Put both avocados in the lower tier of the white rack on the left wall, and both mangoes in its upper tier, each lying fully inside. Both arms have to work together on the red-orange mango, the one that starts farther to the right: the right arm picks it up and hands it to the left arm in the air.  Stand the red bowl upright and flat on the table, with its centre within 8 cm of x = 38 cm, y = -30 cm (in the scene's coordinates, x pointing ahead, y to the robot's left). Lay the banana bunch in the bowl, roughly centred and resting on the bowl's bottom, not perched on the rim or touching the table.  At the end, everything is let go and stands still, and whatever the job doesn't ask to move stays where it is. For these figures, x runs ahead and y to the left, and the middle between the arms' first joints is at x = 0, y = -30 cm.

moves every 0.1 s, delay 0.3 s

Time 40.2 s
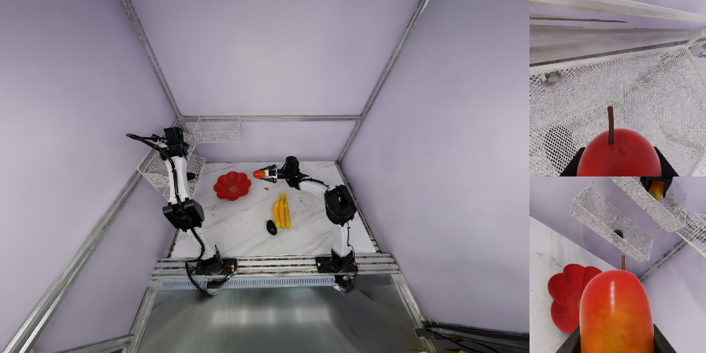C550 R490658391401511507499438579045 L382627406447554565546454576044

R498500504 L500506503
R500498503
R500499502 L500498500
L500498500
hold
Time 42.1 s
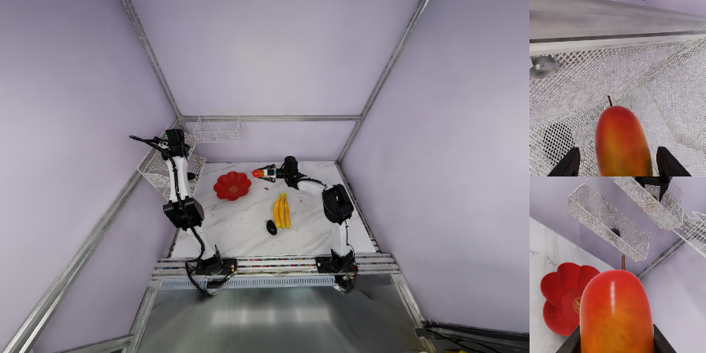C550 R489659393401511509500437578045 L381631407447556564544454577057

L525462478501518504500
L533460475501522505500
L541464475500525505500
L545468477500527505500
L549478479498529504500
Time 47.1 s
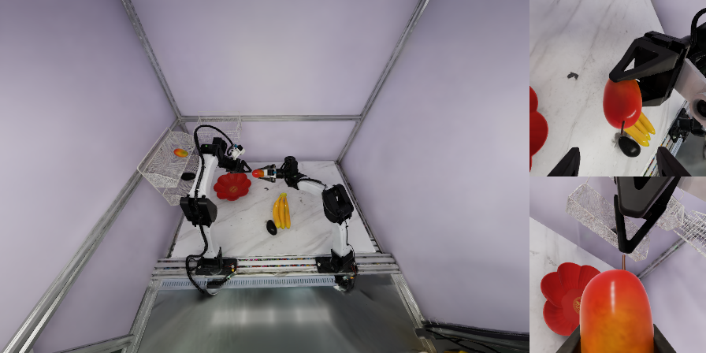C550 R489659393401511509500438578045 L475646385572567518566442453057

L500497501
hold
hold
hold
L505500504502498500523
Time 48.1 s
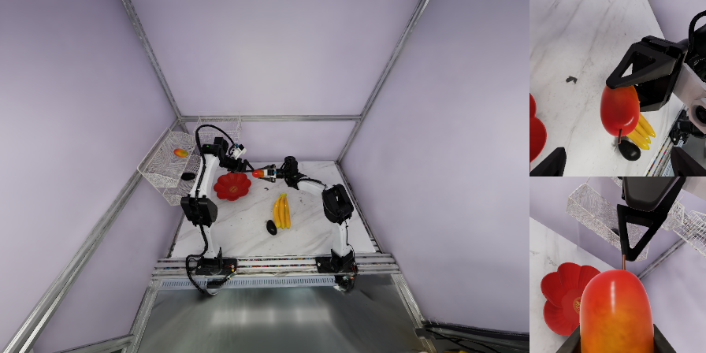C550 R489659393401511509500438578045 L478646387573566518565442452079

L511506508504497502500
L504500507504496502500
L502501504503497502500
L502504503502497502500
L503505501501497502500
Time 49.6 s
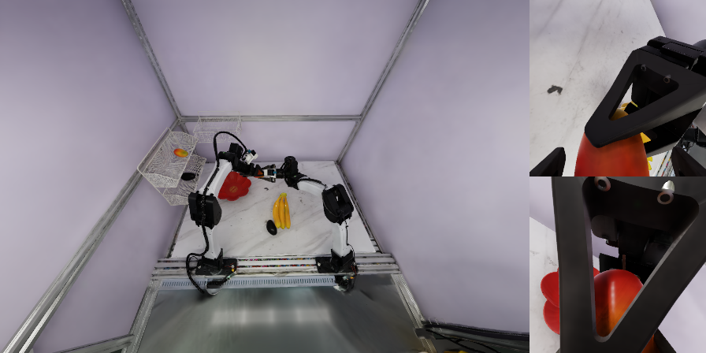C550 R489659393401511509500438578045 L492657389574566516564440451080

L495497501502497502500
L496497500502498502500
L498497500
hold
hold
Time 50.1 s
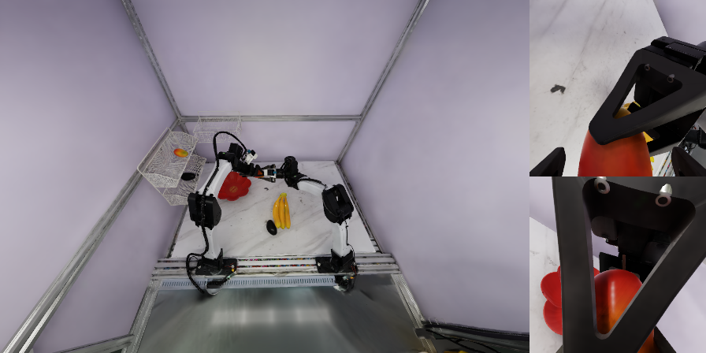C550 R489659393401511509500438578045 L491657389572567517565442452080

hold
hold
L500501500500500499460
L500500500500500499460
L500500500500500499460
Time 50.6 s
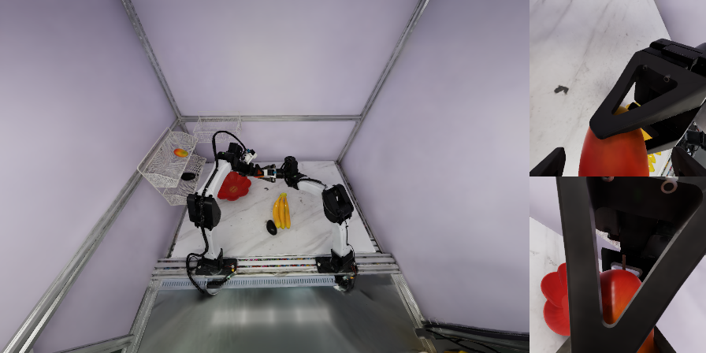C550 R489659393401511509500438578045 L490656389571567519566443452080

L501497499500501499460
L501497499500501499460
L501497499500501499460
L501497499500501499460
L501497499
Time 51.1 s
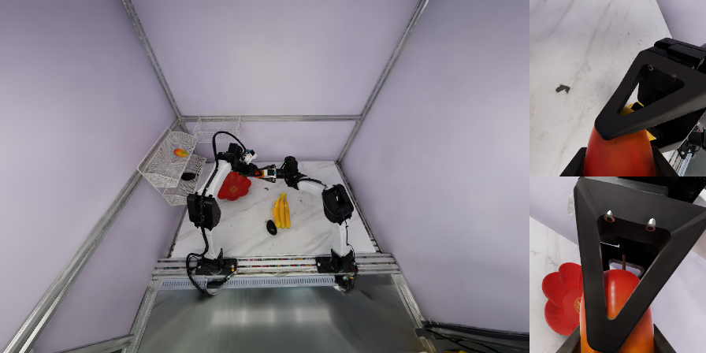C550 R489659392401511508500438578045 L490657389571568519567443452044

L501497499
L501497499
L502497499
L502497499
L501497499
L501497500
L501498500
L502499500
R501501501
R501501501
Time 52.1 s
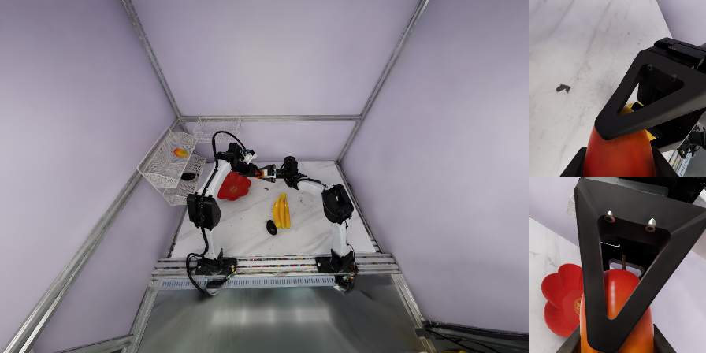C550 R489659392401510508500438578045 L490657389571568519567443452043

R501502501
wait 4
R500501500500500499540
R500501500500500499540
R500501500499500499534
R500498500 L497505503500498503490
R500496500 L495507504500497504490
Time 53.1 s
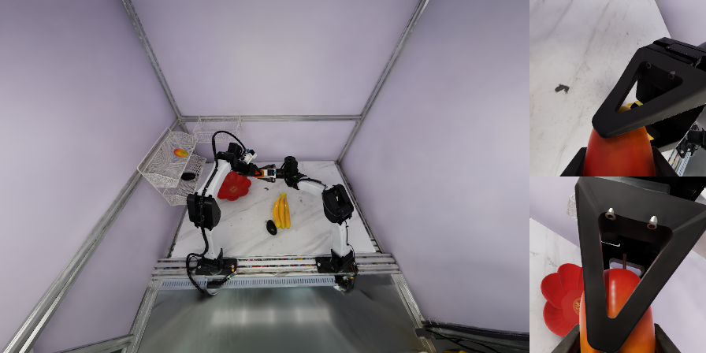C550 R489659392401511508500437578066 L490655388572566518565442451043

R500495500 L495507504500497504490
R503495500 L488508502498496505490
R506495499 L480508500496495505490
R508496498499499500500 L471508500493493506490
R510496497 L464507499491491507490
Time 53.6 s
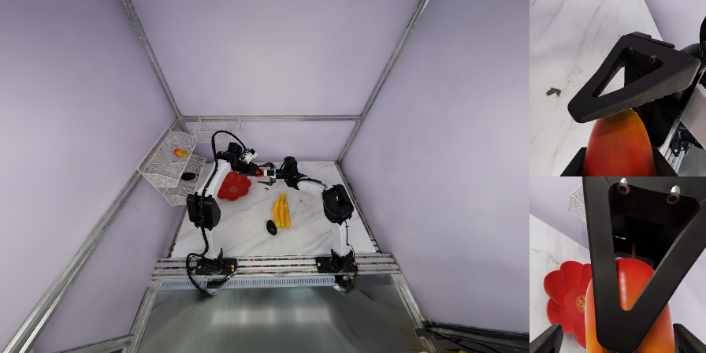C550 R489660392401512508499438579084 L491654388574565518563441451043

R513496496498499499500 L457509503490488509490
R513495494498498499500 L455513505488487511490
R513495492498497498500 L455522505485484513490
R513495491497497498500 L456527505483482514490
R516498490496497498500 L461532497481481515490
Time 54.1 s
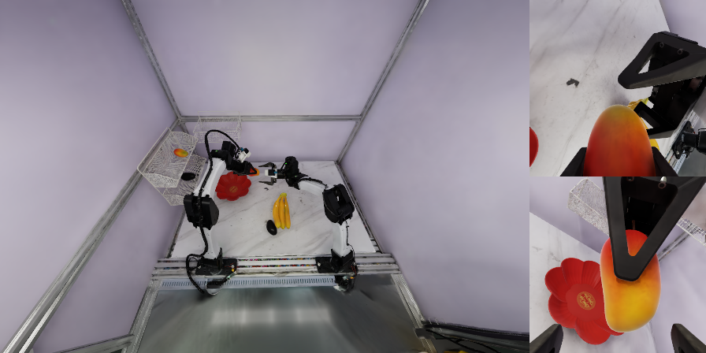C550 R491661393401514509499440580084 L481654390569569522571442460043

R518499490495497498500 L465532493480481515490
R519501490494497498500 L470531486478482515490
R519502489493496497500 L472532481477482515490
R518504488492496497500 L471525479478480516490
R518505487491496497500 L469517477481479517490
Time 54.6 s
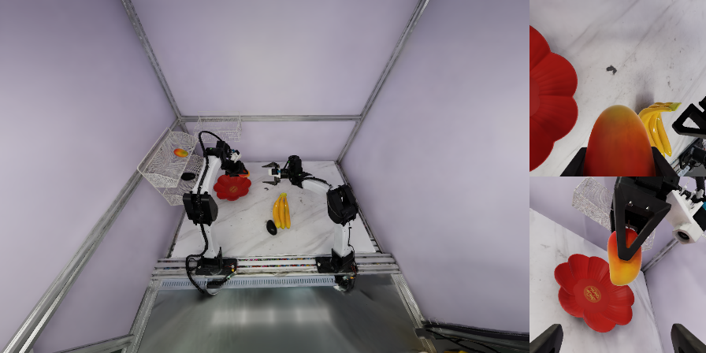C550 R497661392402517508497444583084 L468661392553582522585449486043

R517506486491496497500 L467501484488480516490
R517507486490496498500 L465486491496481515490
R516508485490495498500 L465472498503484512490
R516509485489495498500 L464467502507485510490
R516508484489496498500 L464464502509487509490
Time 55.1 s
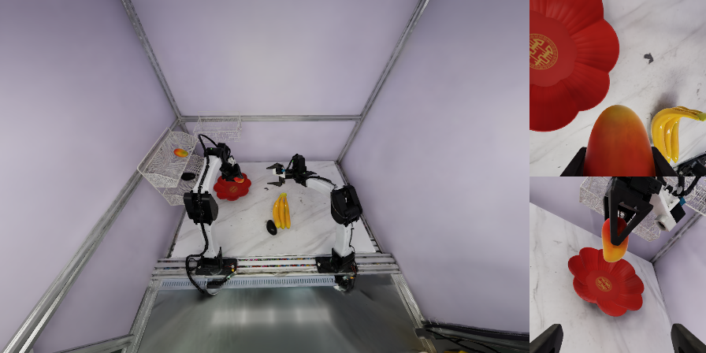C550 R503664391403522506494452588084 L460665389535592517592463512043

R516508484489496498500 L465462501510488508490
R515507484489496499500 L466460499511489508490
R515507484489496499500 L467459498512490507490
R515508483488496499500 L466459497512490507490
R515508483488496499500 L466458497512489508490
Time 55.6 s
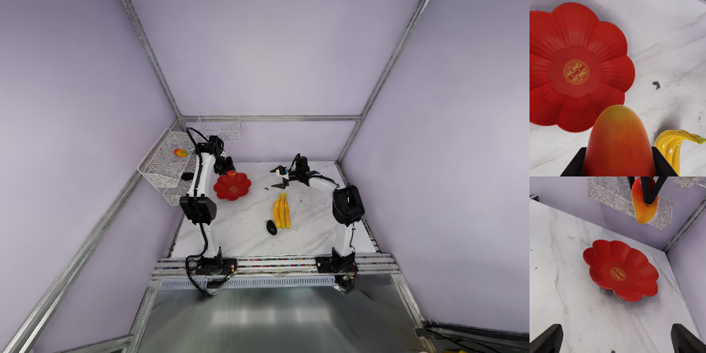C550 R508668390404527503492462592084 L450654393525591532592467520043

R515508483488496500500 L465458496513489508490
R514508482487496500500 L465460495513488508490
R514508483487496500500 L463462493512487508490
R514508482487496500500 L462459496514486509490
R514508483487497501500 L461456496515486509490
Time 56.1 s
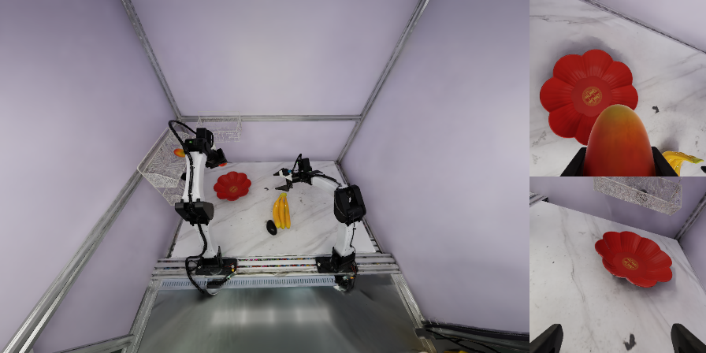C550 R514672387405531500491473596084 L440640396516585549592469524043

R514508484487497501500 L460456494515485510490
R514508485486498501500 L457457493515483510490
R514510484485498501500 L456459491514482510490
R514510485485498502500 L453462490513480510490
R514511485485498502500 L452464490513478510490
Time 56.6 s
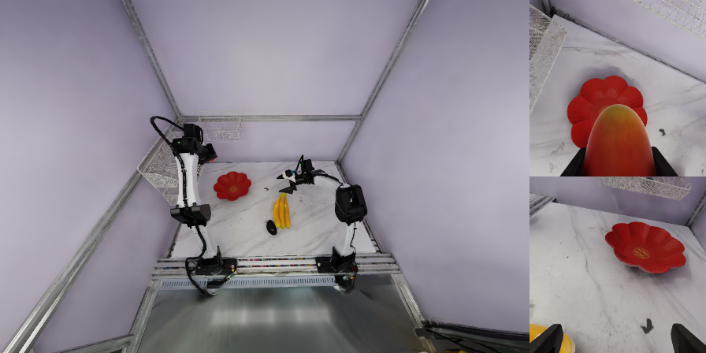C550 R520676384406534496491486599084 L427628396501578563590472534043

R514512486485498502500 L450469488512476510490
R514512486485498502500 L448472486511474510490
R514513487484499502500 L446480484508472509490
R514511488484499503500 L445487484507470508490
R514508489485500503500 L446497484504469507490
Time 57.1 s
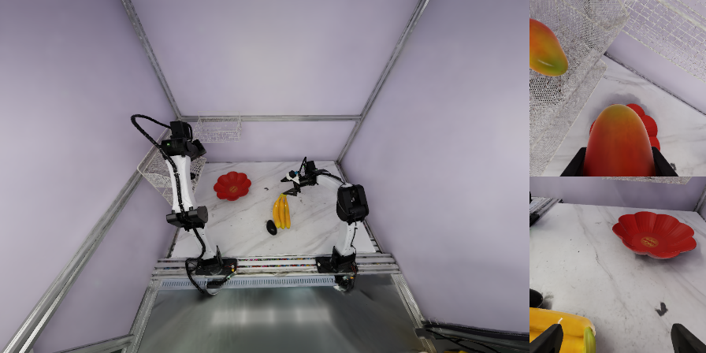C550 R526679382407536494492496600084 L413620393482570569584474548043

R514507489486500504500 L448502482503468506490
R514505490486501504500 L451505481503468506490
R514505490486501504500 L453508478502468505490
R509504491487500504500 L465501481503475505490
R509503492488500504500 L469500482503477505490
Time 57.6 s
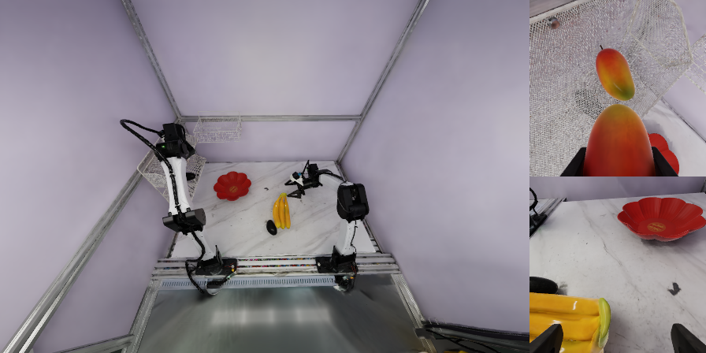C550 R532683380408538491494507600084 L397621390457567560566478572043

R508501492489501505500 L473503483502479505490
R508500493489501505500 L475507483500480504490
R508500493490501505500 L477507483499482503490
R506500493490501505500 L480504484500484503490
R504500494490501505500 L482508485498485503490
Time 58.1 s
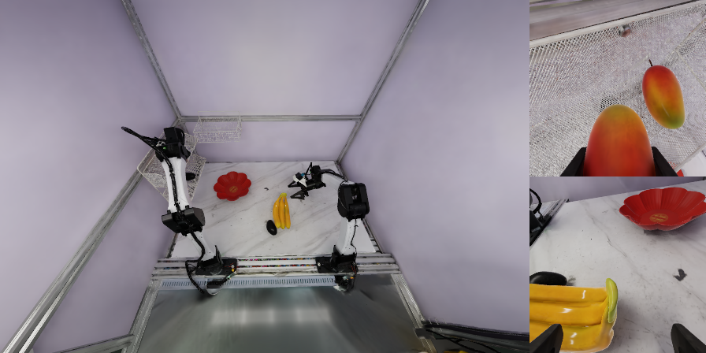C550 R537684378408538491496515599084 L387628386443568546546479587043

R503500495491501505500 L484511487497487503490
R502500496491501505500 L485511488496488503490
R502499496492501505500 L485512488496489502490
R502499496492501505500 L485511489496489502490
R502499496492501505500 L485514489495489502490
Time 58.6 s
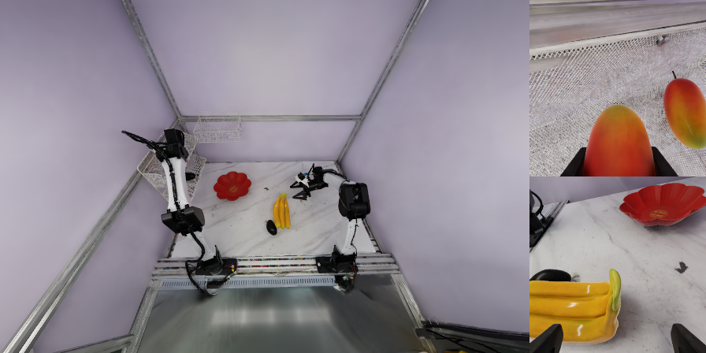C550 R540685377408538490497518598084 L384629384438567541536478591043

R501499497492500505500 L486514490494491502490
R500499497492500505500 L488513490493492502490
R499499497493500505500 L489511490493493503490
R499499496493501505500 L490510490494494503490
R499499496493501505500 L491507490495494503490
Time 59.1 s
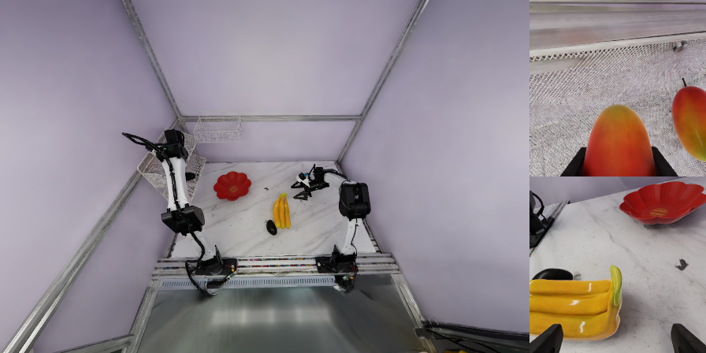C550 R541685377408538490497519598084 L382630383436567538530476592043

R499500497493501504500 L491507490495495503490
R499500497495501503500 L492505491496495503490
R499499498497500502500 L494504493496497502490
R499498499 L497501496
hold
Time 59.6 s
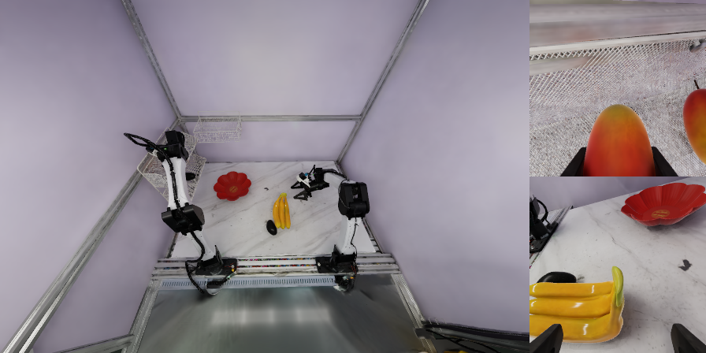C550 R541685377407535489497524597084 L380632382434567534527480594043

hold
hold
hold
hold
L501499502501500500515
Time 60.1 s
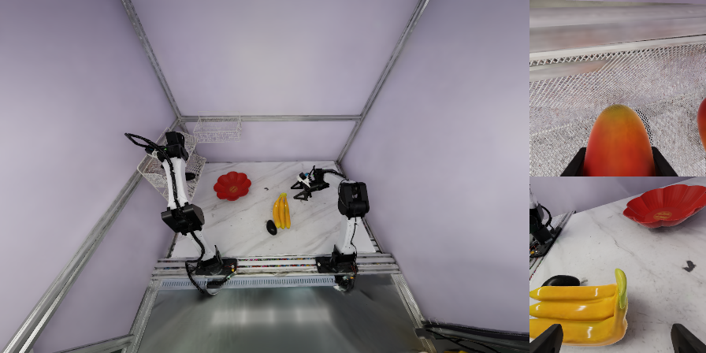C550 R541684376407533488497526596084 L379632381432567530525483595043

L501499501501500500515
L501499501501500500514
L501499501
L503491500501500503500
L505484499500499506500
L509474497501498510500
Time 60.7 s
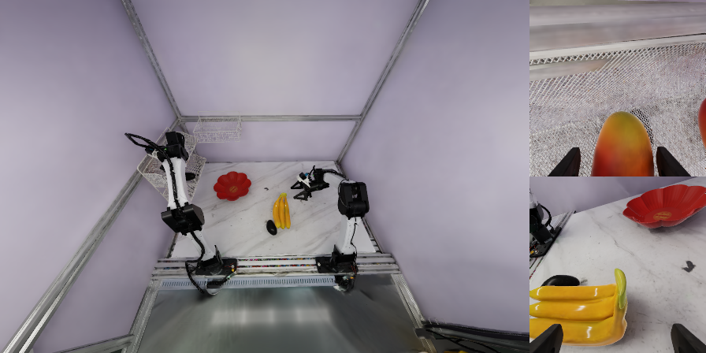C550 R540684376407533488497526597084 L379632380432567530525483595056

L514468496501498512500
L522468494502499511500
L527467492504499511500
L532472491506500508500
L536472488509501506500
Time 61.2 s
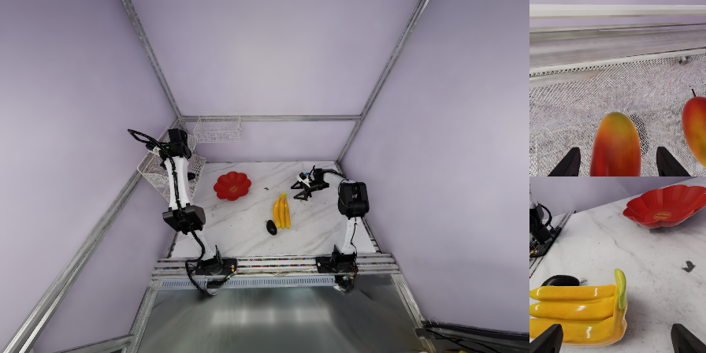C550 R540684376407533488497526597084 L382626381427561531526484595056

L539475484511502502500
L540481482512503499500
L540494483512503495500
L539505485511503492500
L537514486511502489500
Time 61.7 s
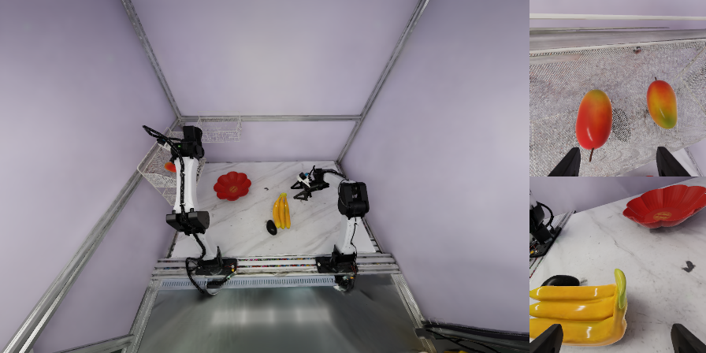C550 R540684376407533488497526597084 L396618381424552538532479592056

L535518488511502487500
L532523488511501486500
L532526489511502484500
L531529490510502483500
L531531491510502482500
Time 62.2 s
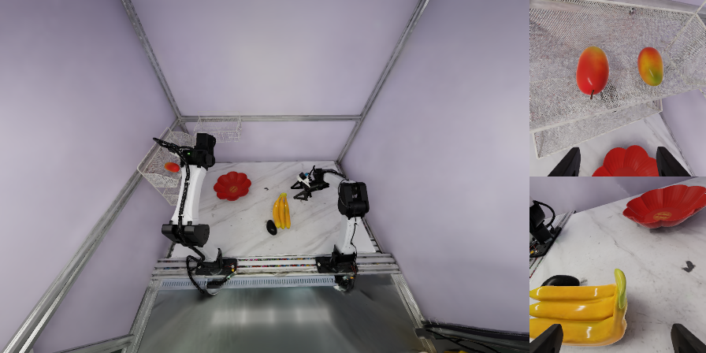C550 R540684376407533488497526597084 L411622376430555546534468589056

L530532493509501481500
L531534493509501481500
L530535494509501481500
L530536493508502481500
L529535494508501480500
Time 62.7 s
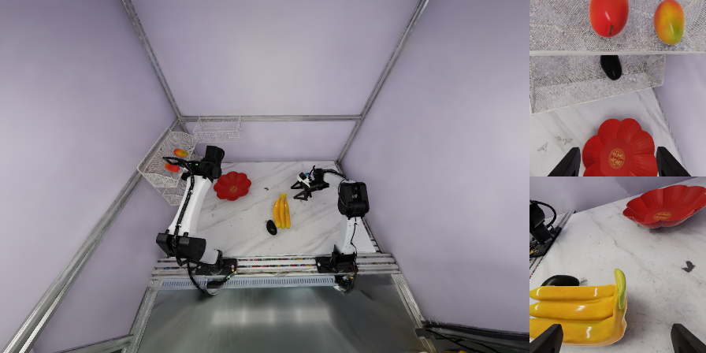C550 R540684376407533488497526597084 L421635371440562551527456586056

L530535495508501480500
L530536495508501480500
L530537495508502481500
L530536495508501481500
L530535496508501480500
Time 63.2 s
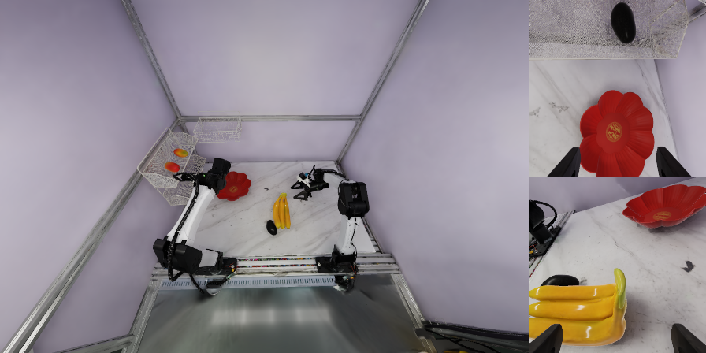C550 R541684376407534488497526597084 L430650368452569554518447583056

L530535496507501480500
L529536496507501480500
L530536497506501481500
L530536498506501481500
L528534499506501482500
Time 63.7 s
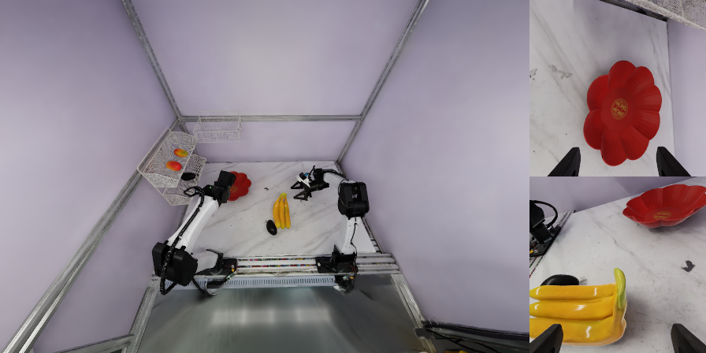C550 R541684376407534488497526597084 L438665365465574558507441580056

L525530500506501483500
L522524501506502485500
L518513502505502488500
L516510502504502490500
L515509501504502491500
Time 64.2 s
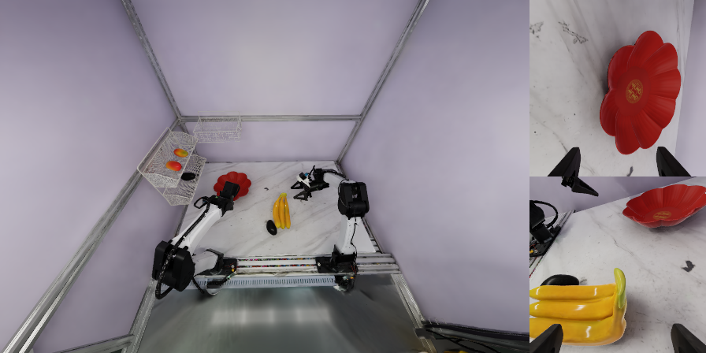C550 R541684376407534488497526597084 L445680363476577560496438578056

L514513499502502492500
L512514498501503493500
L512512499501503493500
L512513499501503493500
L511514498501502494500
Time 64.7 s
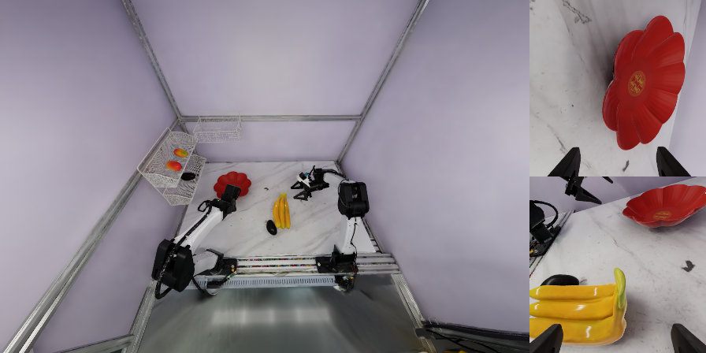C550 R541684376407534488497526597084 L448684364481576563490435575056

L511514498500502494500
L510511498500503495500
L509508498500503496500
L508507497499503496500
L507507496499503497500
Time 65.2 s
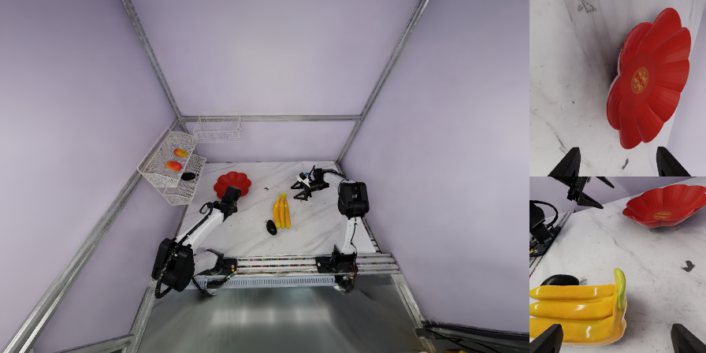C550 R541684376407534488497526597084 L450687364484575564487434574056

L507507496499503497500
L507507496499503497500
L506505496499502497500
L505502498
L503499500
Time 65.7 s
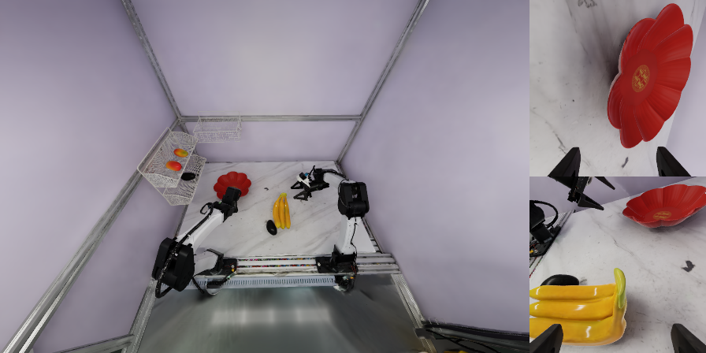C550 R541684376407534488497526597084 L450688364485575564487434574056

hold
hold
hold
hold
hold
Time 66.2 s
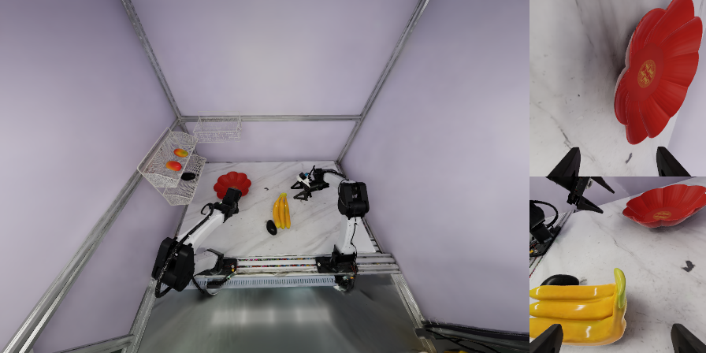C550 R541684376407534488497526597084 L452689364488576564487435575056

hold
hold
R503501500500503501466 L499505502
R506503499500506503466 L499509504
R504506497499508503482 L498517508501500501500
R500501497500508505500 L497523512
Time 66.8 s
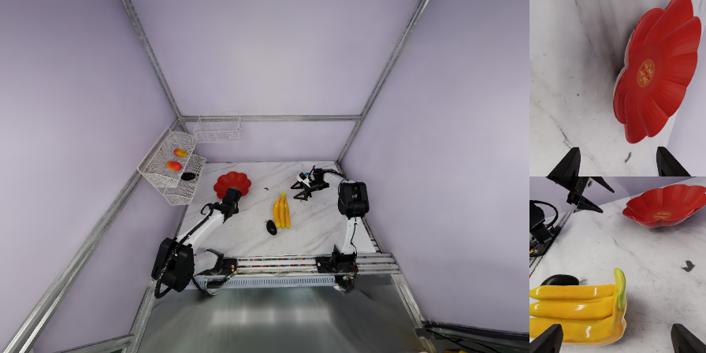C550 R541685377407534488497525597076 L452689364488576564486435575056

R486494500503505504500 L497526516
R474492501505502504500 L497523520
R467492500504500504500 L497518523
R466493498504498503500 L497515522
R472492500503499502500 L497512519
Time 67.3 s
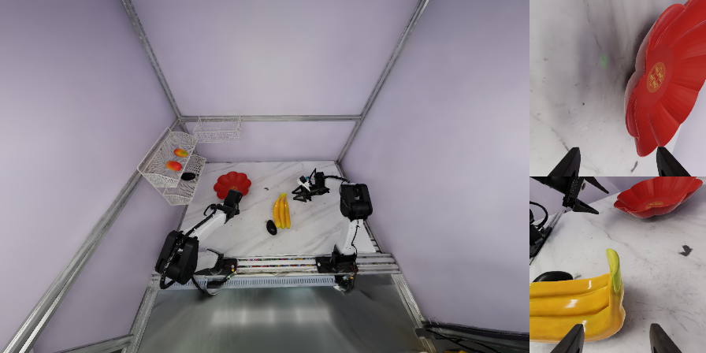C550 R541691375406534494505529596050 L452697366488576563486436575056

R483490502504500502500 L498508514
R487491501503501501500 L498506512
R489492500503500501500 L498506511
R488493498503500500500 L497507510
R488493498503500500500 L497506510499501501500
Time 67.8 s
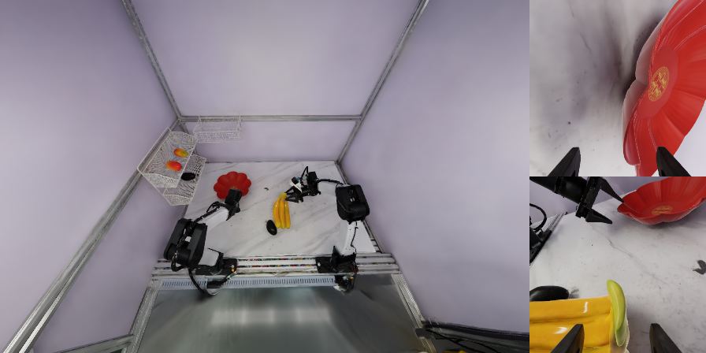C550 R530692375406533492502529596050 L451702372488576565486434574056

R489494498503500500500 L498504510
R490495498503500500500 L498503511
R490495498504500500500 L498502513
R492495498503500500500 L498500513
R495495498503500500500 L499497512
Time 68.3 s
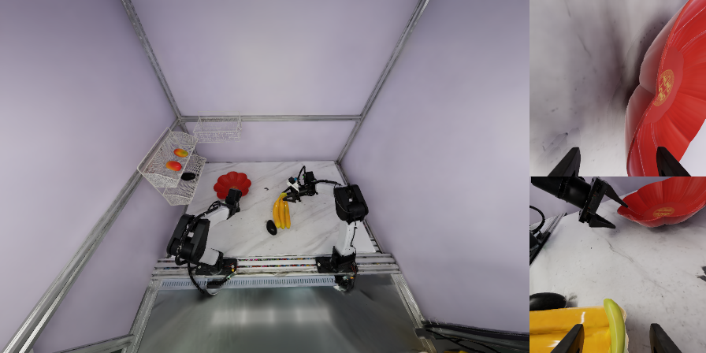C550 R526693375406533491501529596050 L450705373488576564486435575056

R497494498503500500500 L500494511
R498494499503500500500 L500494511
R498494498503500500500 L500494510
R498494498503500500500 L500494510
R499494498503500501500 L499496508
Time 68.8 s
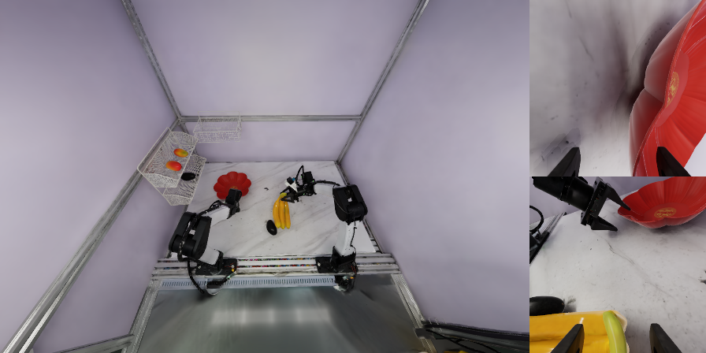C550 R524693374406534491501529596050 L450706374488577563486436576056

R499494499 L499498505
R500495500
R500497500
hold
hold
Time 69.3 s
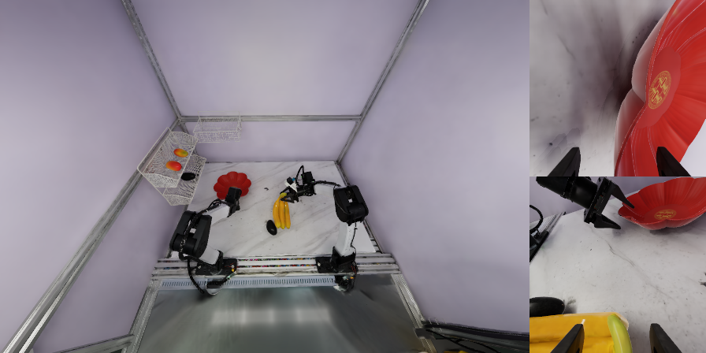C550 R523692374406534492501527596050 L450705377488576564487435575056

hold
hold
hold
R500500500500500500460 L500501499499499500460
R500500500500500500460 L500500499499499500460
R500500500500500500469 L500500499499499500462
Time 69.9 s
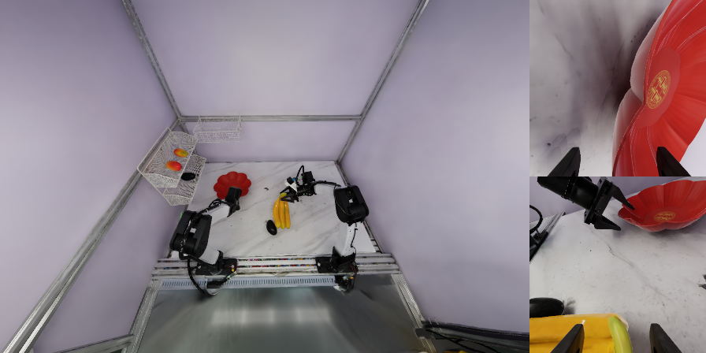C550 R523691374406534492501526597050 L450705377488576564487435575056

R501499500500500500488 L499501497499499500483
R501499500500500500491 L499502497
R501499500500500500492
R501499500500500500492
R501499500500500500492 L500498500
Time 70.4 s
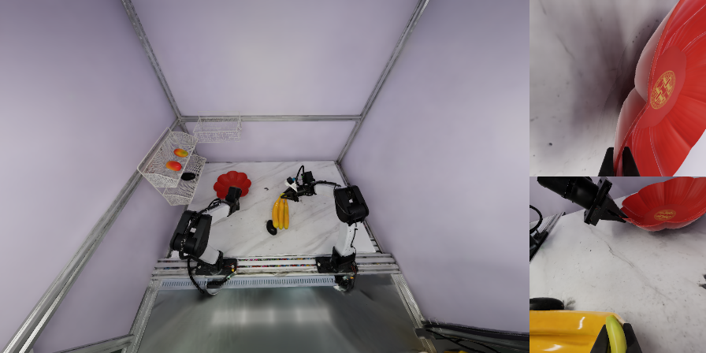C550 R523692374406534492501526597009 L450705376488577563487436576003

R503489500 L501496500
R504479500 L502495501
R507466501 L502492500
R508456503 L502490500
R510453503 L503487500
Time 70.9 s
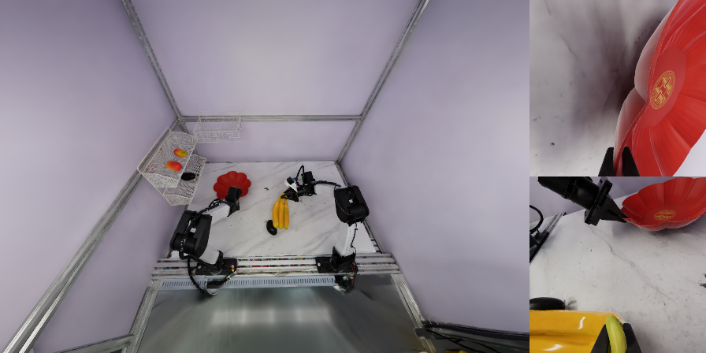C550 R524691373406534492501527596009 L450705376488577563486436576003

R512454501 L504484500
R511459498 L505481500
R510465497497499500492 L504479501
R508470496496499500492 L503478503504500501499
R505480496497499501492 L501481504504499501499
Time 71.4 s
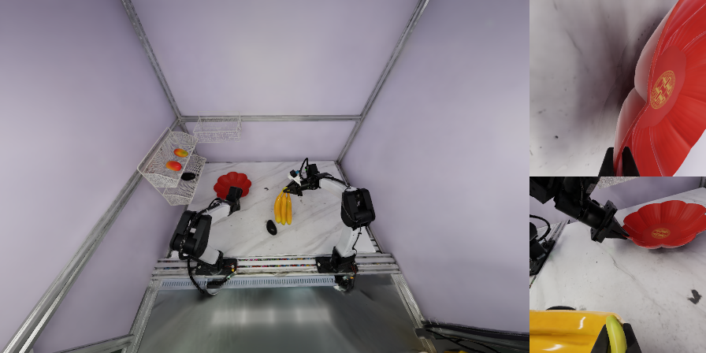C550 R526675375406534493502523597009 L451705375489578561486438577003

R504483496 L501482504504499501499
R504484497 L501483504504499501499
R504481500 L501482504504499501499
R504480501 L500482505505499501499
R504482501 L500481505505499501499
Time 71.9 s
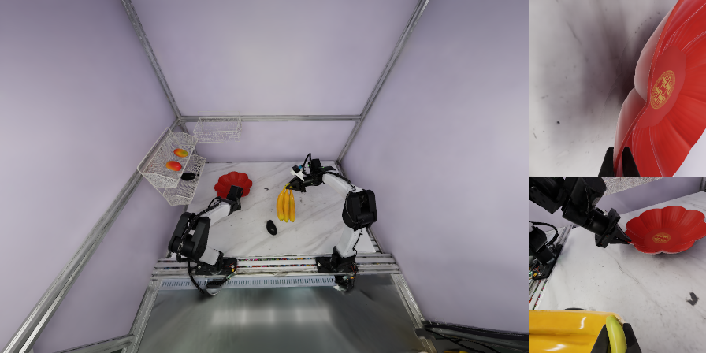C550 R529667374407535492501526597009 L452703375489579560487439578003

R503483500 L500482505505499501499
R503483500 L501482505505499501499
R503484500 L501482505505499500499
R502487500 L500483505505499500499
R502490501 L500483506505499501499
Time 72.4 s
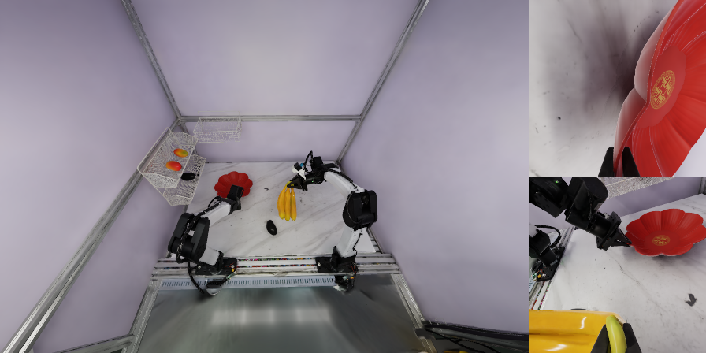C550 R530663374407536492501526597009 L453702374489579560487439578003

R501491501 L500484506505499501499
R501491502 L500484506505499501499
R501492502 L499487505505499500499
R501492502 L499491503503499500499
R500494502 L499496502
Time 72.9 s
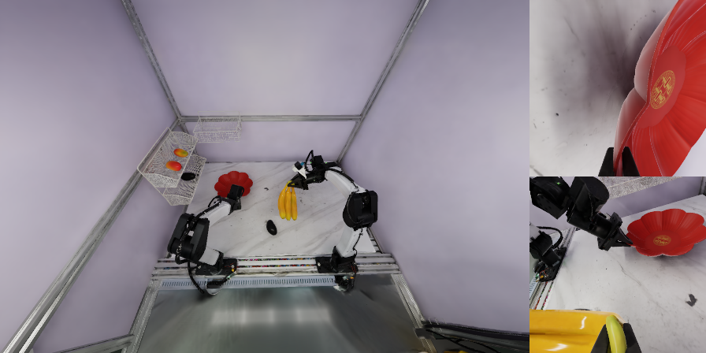C550 R530661374407536492501526596009 L453700375489579561487438578003

R499496500
R499498500
hold
hold
hold
